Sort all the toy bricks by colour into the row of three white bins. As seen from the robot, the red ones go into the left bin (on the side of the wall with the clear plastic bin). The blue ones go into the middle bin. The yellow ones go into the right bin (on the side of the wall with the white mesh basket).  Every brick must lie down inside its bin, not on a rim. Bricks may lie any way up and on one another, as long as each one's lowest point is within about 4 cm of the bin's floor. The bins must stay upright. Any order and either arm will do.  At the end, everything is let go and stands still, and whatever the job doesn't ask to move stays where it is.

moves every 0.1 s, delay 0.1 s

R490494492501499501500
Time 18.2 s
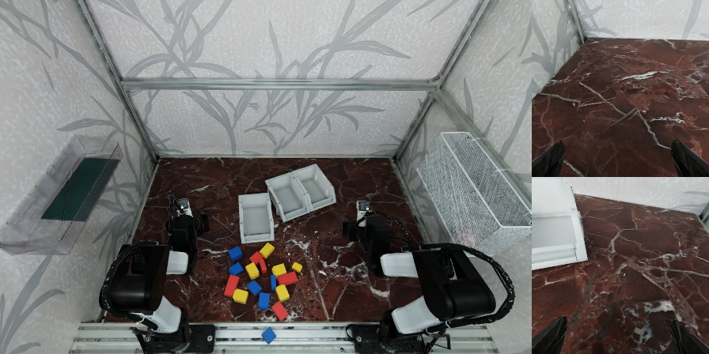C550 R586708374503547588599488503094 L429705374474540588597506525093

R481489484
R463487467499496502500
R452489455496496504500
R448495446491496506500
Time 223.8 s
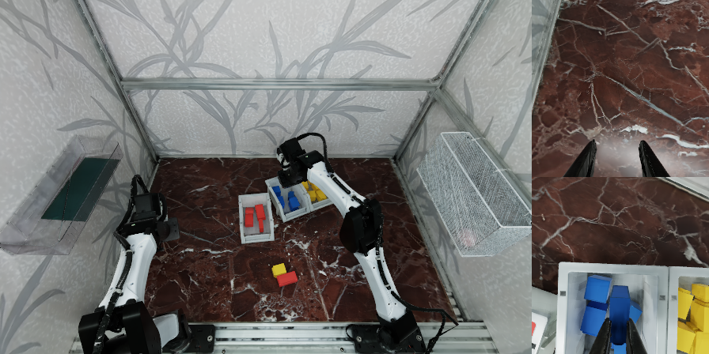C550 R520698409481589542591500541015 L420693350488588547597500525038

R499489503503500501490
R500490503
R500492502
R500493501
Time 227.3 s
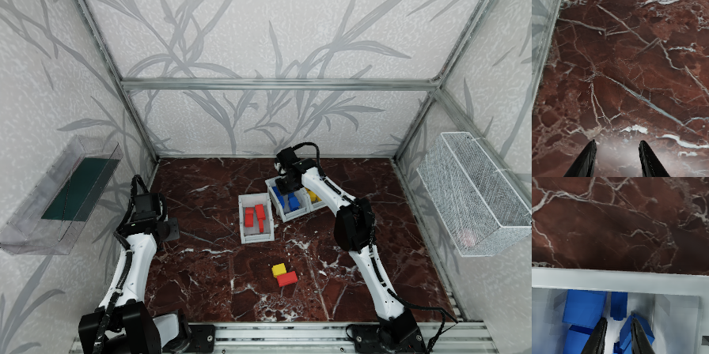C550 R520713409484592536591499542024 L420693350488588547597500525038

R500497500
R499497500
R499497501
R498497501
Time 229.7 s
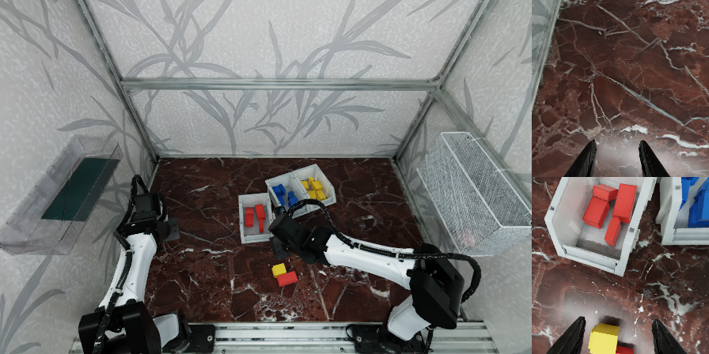C550 R512699341474584548592507539061 L420693350488588547597500525038

R500533464499511498500
R503530482500510497500
R505520498501509497500
R507512502503507498500
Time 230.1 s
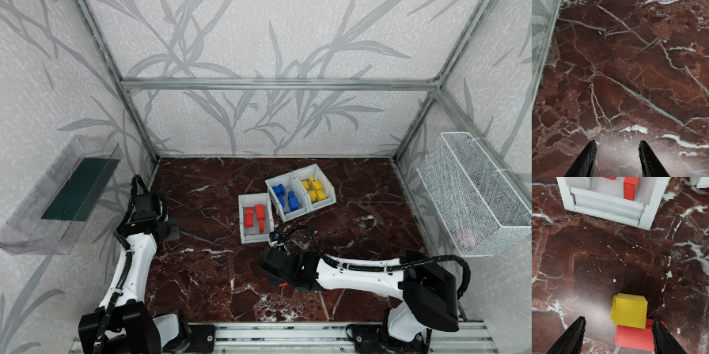C550 R510708328478586546594505535061 L420693350488588547597500525038

R507505503503505500500
R506503503503504500500
R506504502503503499500
R506504502503503499500
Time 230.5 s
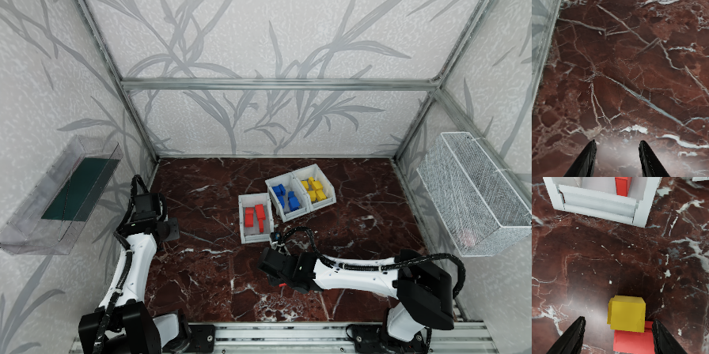C550 R511709328480586547595505531061 L420693350488588547597500525038

R505503501502502499500
R503502500
hold
hold
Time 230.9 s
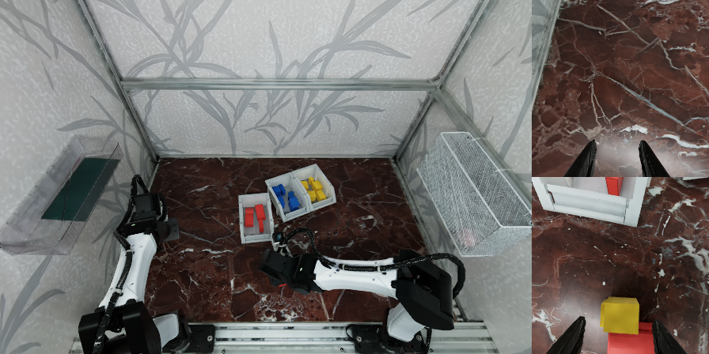C550 R512710329482585549596503529061 L420693350488588547597500525038

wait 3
R500510500499500498500
R499521500498500496500
R499527500498500495500
R500530500497500494500
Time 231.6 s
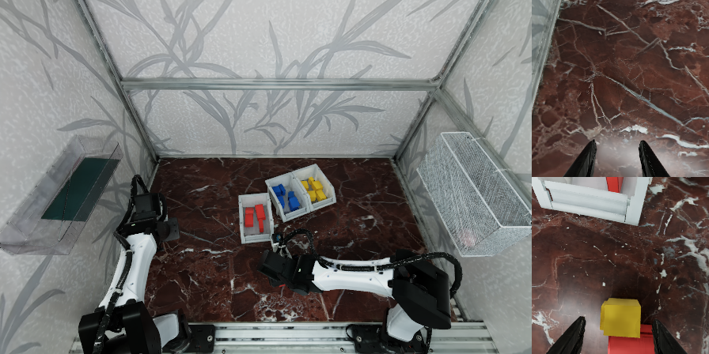C550 R512714329484586548596501529061 L420693350488588547597500525038

R500518500498500496500
R499509500
R499503500
R499502500
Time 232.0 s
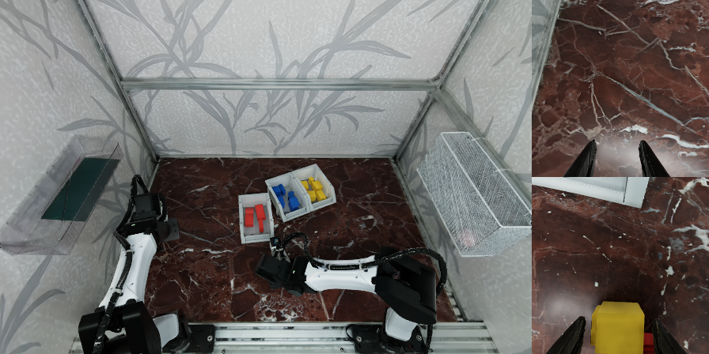C550 R512718329487587547596498529061 L420693350488588547597500525038

R499502500
R499502500
R499502500
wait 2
R498499501
R498498501
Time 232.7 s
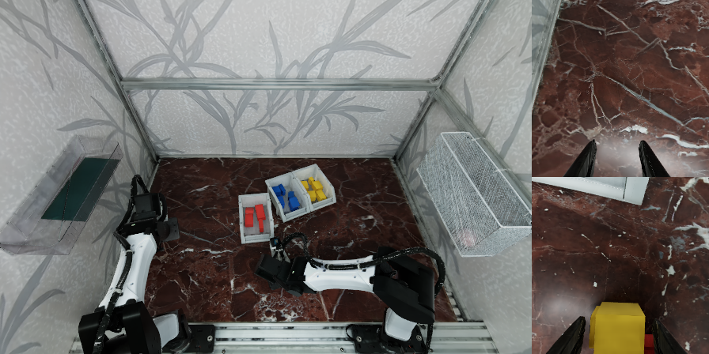C550 R512719329488587547596498529061 L420693350488588547597500525038

R498498501
R498498501
R500499500
hold
hold
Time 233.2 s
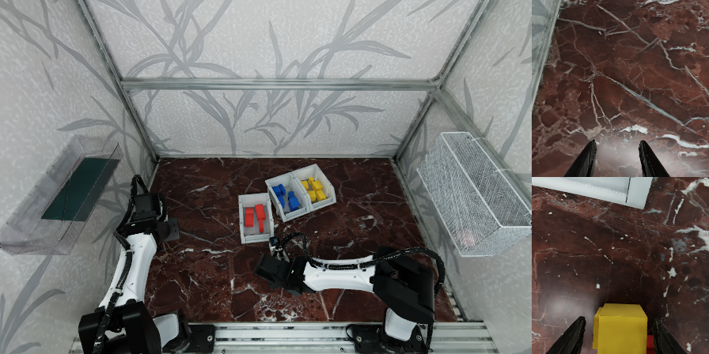C550 R512718329487587547596498529061 L420693350488588547597500525038

hold
R501501500500500500460
R501501499500500500460
R501501499500500500460
R501501499500500500460
